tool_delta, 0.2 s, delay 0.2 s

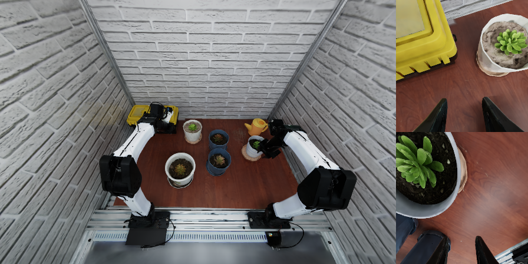R 382 647 359, -7 99 9, 55 11 -83, 35. L -174 599 522, 19 79 59, 95 1 -32, 40. Camera 802, 1 78 63, 100 -1 0

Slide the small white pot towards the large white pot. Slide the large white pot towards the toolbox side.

R585495484511514478501 L413602437489477521501
